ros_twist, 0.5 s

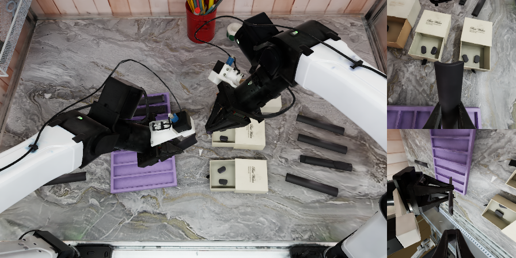R 262 -25 181, -27 65 -71, 8 -72 -69, 11. L 243 55 105, 8 -70 -71, -99 -15 3, 20. Camera 29 8 693, 40 1 -92, 0 -100 -1

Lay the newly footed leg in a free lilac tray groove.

right_twist: {linear: {x: 0.000, y: 0.003, z: -0.006}, angular: {x: 0.00, y: 0.00, z: 0.00}}
right_gripper: {position: 0.000}
left_twist: {linear: {x: 0.000, y: 0.000, z: 0.000}, angular: {x: 0.01, y: -0.01, z: 0.01}}
left_gripper: {position: 0.000}
